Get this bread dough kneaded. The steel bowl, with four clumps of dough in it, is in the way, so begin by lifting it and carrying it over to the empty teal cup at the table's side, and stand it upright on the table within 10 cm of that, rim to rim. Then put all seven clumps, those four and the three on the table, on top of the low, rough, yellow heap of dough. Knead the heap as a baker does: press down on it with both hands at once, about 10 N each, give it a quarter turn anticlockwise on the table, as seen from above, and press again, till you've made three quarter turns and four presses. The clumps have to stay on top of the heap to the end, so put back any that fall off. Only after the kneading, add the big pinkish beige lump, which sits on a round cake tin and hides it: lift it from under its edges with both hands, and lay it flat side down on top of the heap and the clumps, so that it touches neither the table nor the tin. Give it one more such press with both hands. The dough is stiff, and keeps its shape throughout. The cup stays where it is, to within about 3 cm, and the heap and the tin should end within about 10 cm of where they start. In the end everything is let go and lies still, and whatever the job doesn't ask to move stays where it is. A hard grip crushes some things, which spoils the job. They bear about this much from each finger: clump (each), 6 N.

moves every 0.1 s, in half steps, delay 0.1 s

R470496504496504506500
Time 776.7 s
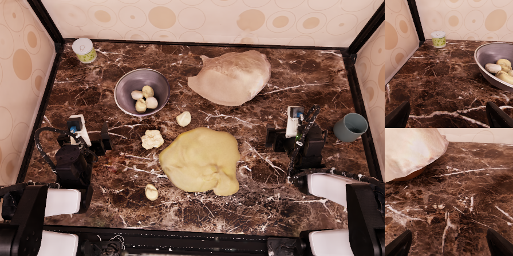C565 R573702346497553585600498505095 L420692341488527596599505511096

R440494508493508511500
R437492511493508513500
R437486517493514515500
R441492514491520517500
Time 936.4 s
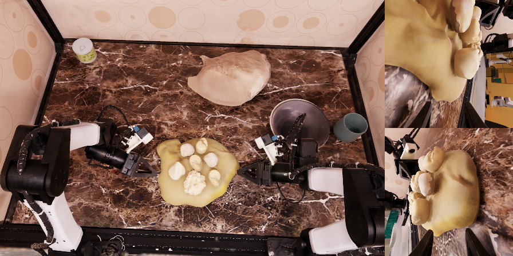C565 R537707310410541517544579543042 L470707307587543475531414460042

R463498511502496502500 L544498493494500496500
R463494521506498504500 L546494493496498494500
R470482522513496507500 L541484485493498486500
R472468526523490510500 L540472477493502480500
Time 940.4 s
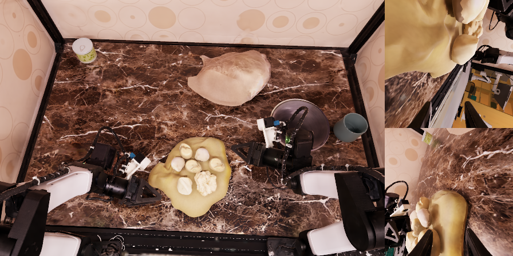C565 R533701326418539542553580528043 L475702287589543483543410498043

R502498506 L500498506
R502498506 L500498506
R502498506 L500498504
R502498506
R502498506
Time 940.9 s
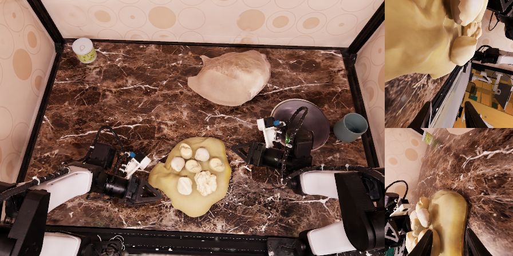C565 R533701326418539542553580528043 L475702287589543483543410497043

R502498504
R500498504
hold
hold
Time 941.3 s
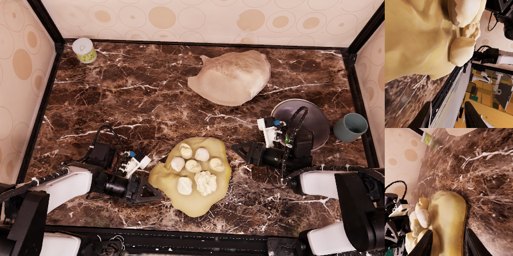C565 R534701327419540543553580528043 L475701288589543484542410496043

hold
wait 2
R498504500492496501500 L478480502
R498506498482494501500 L458458505502502500500
R498508498480494501500 L454450507
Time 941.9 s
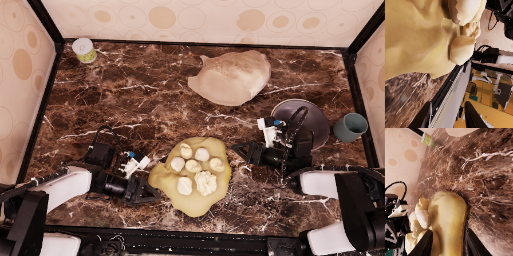C565 R533701327419540543554580527043 L473700288589543484543410497043

R495512492472490502500 L468452524504506500500
R497518486466488502500 L480462533498510502500
R497520486464488503500 L485470543496510502500
R497524482462488503500 L492500555496508502500
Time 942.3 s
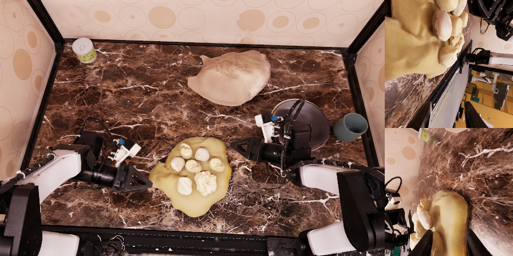C565 R532700328417543536553582522043 L469692296590542486541409492043

R496528476458488503500 L500524554494506504500
R498526476458488503500 L506540558494506504500
R501520480466490502500 L505532542498504504500
R501518480470492504500 L488538529504506504500
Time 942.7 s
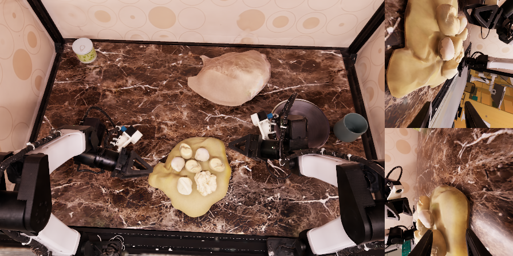C565 R531702328416548526552585512043 L469694306590541484541409494043

R500518478472492504500 L477542516504506504500
R501516482474492504500 L471548512504506504500
R501514486476494504500 L468544506504506504500
R501510486478494504500 L472536502504508506500
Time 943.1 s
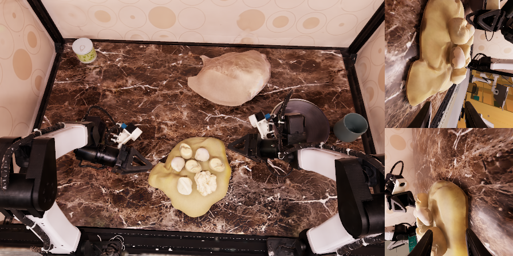C565 R531703327415550520552586505043 L467699309590540484540409491043

R501510486480496505500 L478530500502508506500
R497512486484496505500 L490526495500508506500
R491514487488496505500 L497524490498506506500
R487516487490496505500 L503526490498506504500
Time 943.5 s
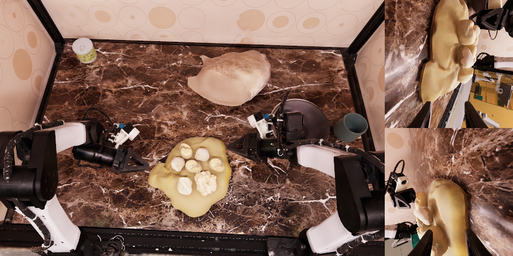C565 R531704326415551517552586502043 L464702310590541485539409488043

R487516487490498505500 L505530488496506504500
R483518485490498505500 L507532485494504504500
R487518485490498503500 L507528481492504505500
R493518486490500503500 L505522484492504505500
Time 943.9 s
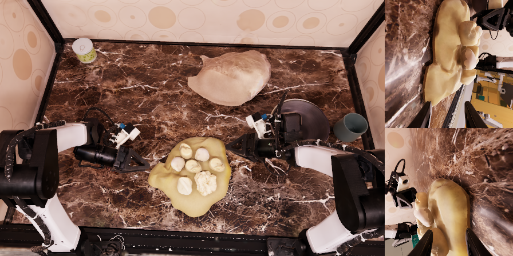C565 R529704326415550516551586502043 L465704311590541485539409486043

R499516488490500503500 L503518486492504505500
R501516488490500501500 L501518486492504505500
R501516486490498501500 L501516486492504505500
R501516486490498501500 L501516486492504505500
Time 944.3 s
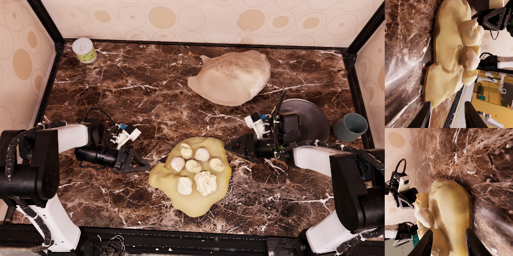C565 R528704326414549516550587502043 L465705311590542485540409485043

R501514488490498501500 L501514486492504505500
R501510488492498501500 L499512488494502504500
R499504490 L499506492
R500500494 L500504496
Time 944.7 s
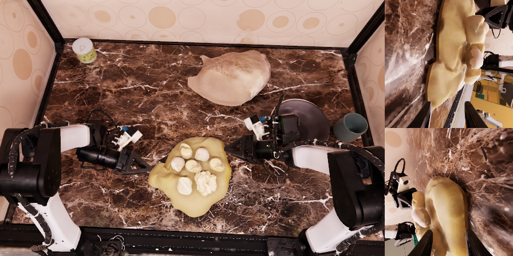C565 R528706325415550515551586499043 L465706309589542483541409487043

L500500500
hold
hold
hold
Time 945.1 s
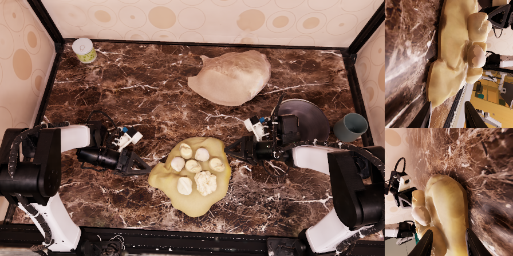C565 R528706324414550513550587498043 L465707309589543483541410488043

hold
hold
R488500499 L514498499
R471502494502502502500 L530498494
R458496495504500504500 L541494491502500494500
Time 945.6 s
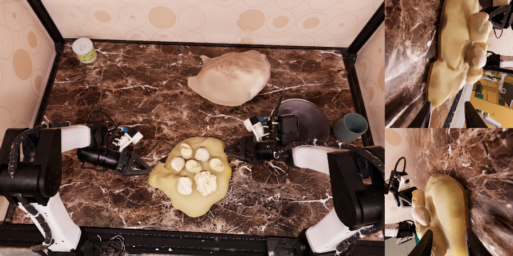C565 R527706324414550513550587499043 L466707308588543482542410489043

R452488501508500505500 L544484497503498490500
R457470513515496511500 L540468503503498482500
R453450517523488518500 L542458503502500474500
R451444516524484520500 L542450501504500468500
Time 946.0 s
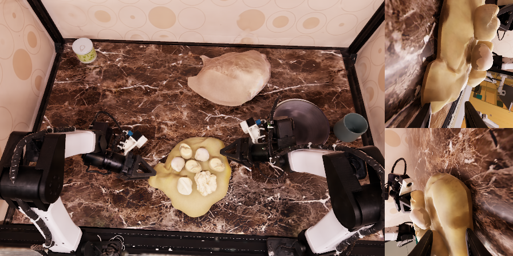C565 R525707323415550515550587497043 L469708306587545481544411492043

R447440510522482523500 L544440501505500462500
R442440508516484523500 L540438503507500461500
R440440506510486523500 L538438503509500461500
R436442507506488524500 L538438503513500461500
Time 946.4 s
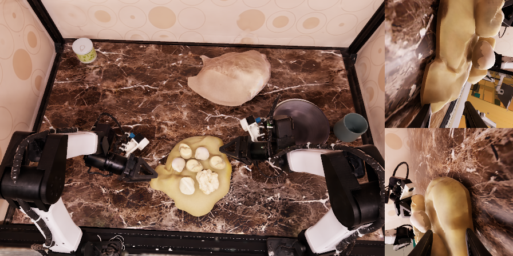C565 R524707326415550518550586499043 L470708304587544479544410494043

R432442505502488524500 L538436505517500461500
R426442503502488524500 L540436503521502460500
R422442502502486526500 L542434505525502460500
R420444498508482527500 L547432509531504458500
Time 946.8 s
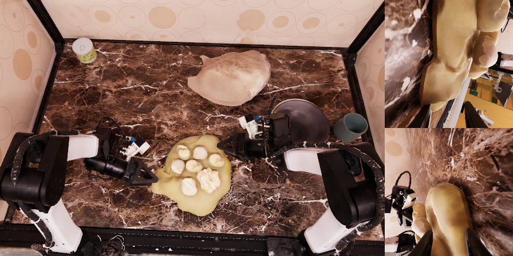C565 R522707329416550521550586494043 L471708300587543477543410496043

R417442492510476529500 L549430515535506457500
R417444486518470531500 L552430522539506457500
R416446480522466530500 L554428528541506455500
R418448470526462530500 L553428534543506455500
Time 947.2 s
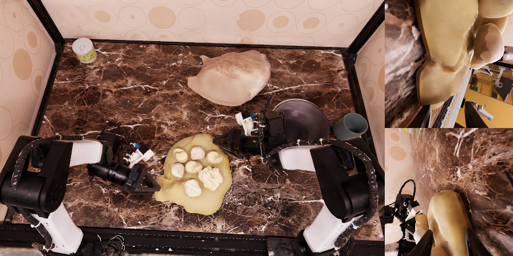C565 R519707332415547524548588497043 L473708294586542472543410495043

R419452464526458530500 L553428542545506455500
R423454457524458528500 L550428551545504453500
R426454453520458527500 L546428557545502453500
R450466470513470519500 L530444548537500463500
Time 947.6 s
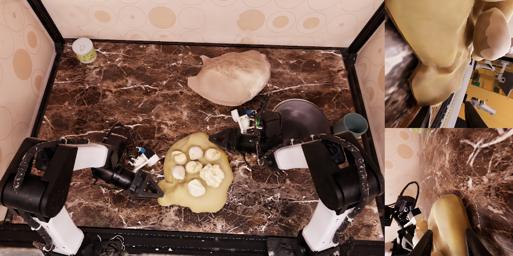C565 R516707335413542527546588509043 L475708290584542467542410492043

R471478488509482511500 L513460537530500474500
R492490505502490506500 L494474527527500482500
R511502519500496500500 L475486518521500490500
R520508527498500498500 L471492512516498495500
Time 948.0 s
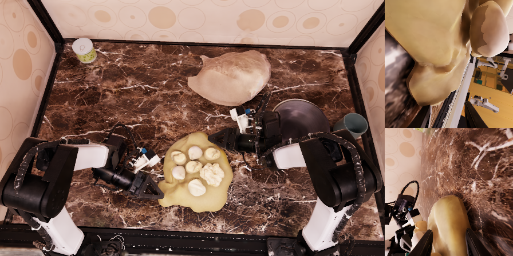C565 R515707336412541526545589512043 L475708290584542467540409487043

R537490515 L459478517512500497500
R550470504 L449462518508502499500
R552454494 L447454520508502497500
R543442491508500499500 L451454514
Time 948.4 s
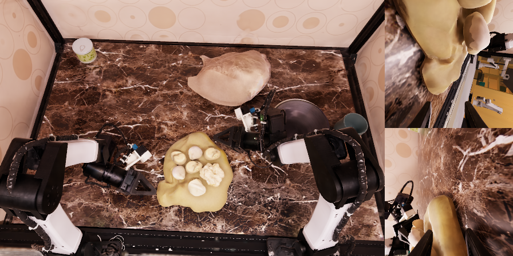C565 R521708337413543525546588509043 L469706293586543471539410483043

R525458488506498500500 L470468496
R509480489 L485480491
R498494494 L497490490
R494494498 L502494496
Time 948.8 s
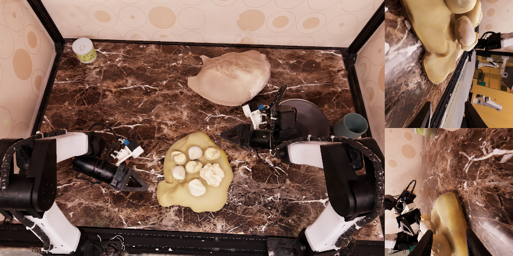C565 R525703336413542525546588510043 L465702294586542471539410482043

R500500500500500500500 L500500500
R500500500
hold
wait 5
R512488475501492492500 L514496505507498508500
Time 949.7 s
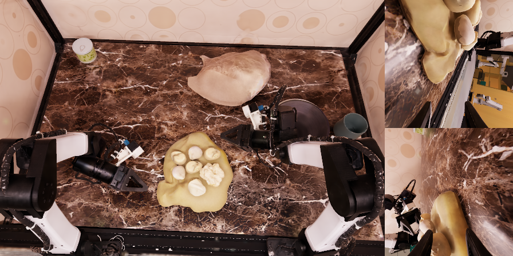C565 R525703336413542525546588510043 L465702294586542471538410481043

R524478450501484486500 L527494510513494515500
R523474450503484486500 L527492510513494515500
R520478442505474480463 L540488523521490519463
R517496435504468474463 L553492534524486524463
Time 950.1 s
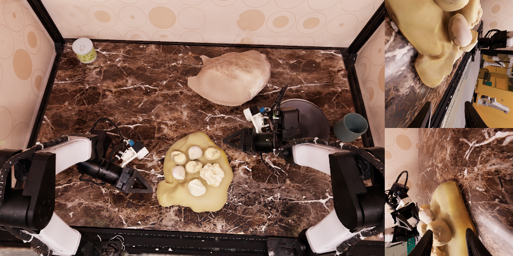C565 R527701330414547519550586513034 L468701293583548472543413476033

R505498427500462468482 L559496534528484528483
R495490426501460464500 L555496544530480530500
R488496441504466468500 L540508549524478522500
R484508451502474474500 L530518548519478517500
